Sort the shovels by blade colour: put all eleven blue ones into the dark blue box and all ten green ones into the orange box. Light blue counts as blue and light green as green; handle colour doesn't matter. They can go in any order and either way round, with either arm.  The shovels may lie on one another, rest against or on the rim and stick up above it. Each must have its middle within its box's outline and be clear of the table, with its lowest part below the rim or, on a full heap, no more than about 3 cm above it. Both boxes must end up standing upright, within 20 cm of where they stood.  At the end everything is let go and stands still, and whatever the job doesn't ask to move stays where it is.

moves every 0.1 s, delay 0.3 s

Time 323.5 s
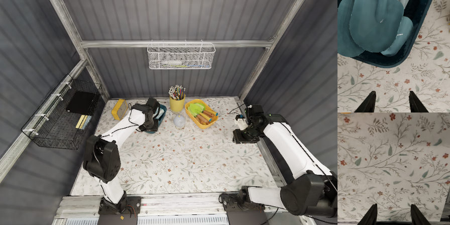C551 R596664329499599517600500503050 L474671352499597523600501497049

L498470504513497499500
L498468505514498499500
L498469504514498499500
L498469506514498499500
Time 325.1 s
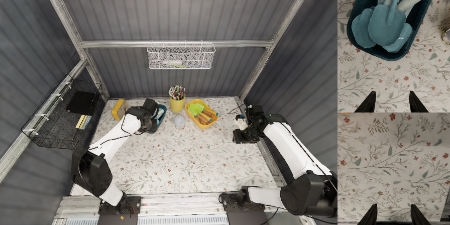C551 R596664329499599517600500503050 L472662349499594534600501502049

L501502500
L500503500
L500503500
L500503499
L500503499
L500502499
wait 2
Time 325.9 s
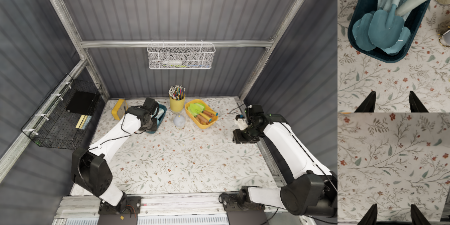C551 R596664329499599517600500503050 L473662350499593536600501502049

hold
hold
hold
hold
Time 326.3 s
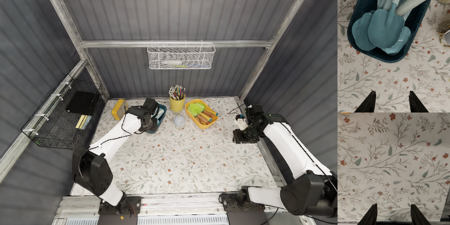C551 R596664329499599517600500503050 L473662350499593536600501502049

hold
hold
hold
hold
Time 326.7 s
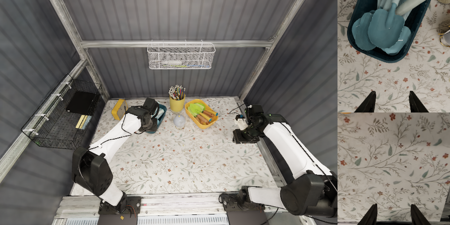C551 R596664329499599517600500503050 L473662350499594535600501502049

hold
hold
hold
hold
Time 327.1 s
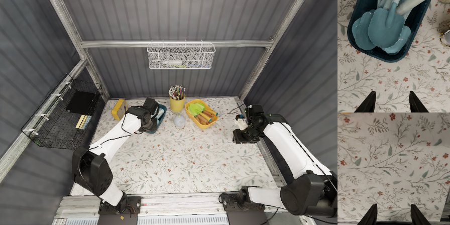C551 R596664329499599517600500503050 L473662350499594535600501502049

done
